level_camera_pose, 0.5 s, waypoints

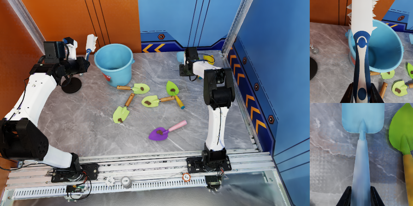R 186 826 740, -3 81 59, 100 -1 7, 23. L -317 615 594, 24 63 74, 96 -28 -7, 22. Camera 878, 0 85 53, 100 0 0
R547706435497581559600499507023 L421654399524563574596472493022

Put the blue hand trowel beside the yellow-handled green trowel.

R547713434497584554600500506000 L421654399524563574596472493000
